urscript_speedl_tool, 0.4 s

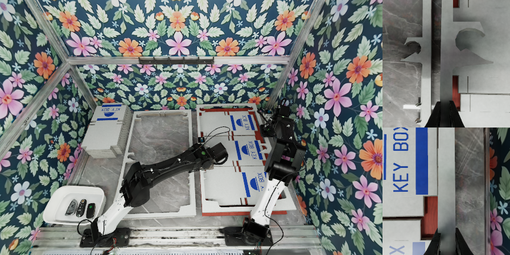R 417 825 606, 1 89 45, 100 -2 1, 17. L 47 805 412, -2 89 46, 100 1 2, 13. Camera 916, 0 79 62, 100 0 0

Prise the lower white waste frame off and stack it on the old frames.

speedl(in_tool([0.004, 0.003, -0.001, 0.00, 0.01, 0.00]), a=5) # right
rq_move(255) # right
speedl(in_tool([0.000, 0.002, 0.001, 0.00, 0.00, 0.00]), a=5) # left
rq_move(255) # left
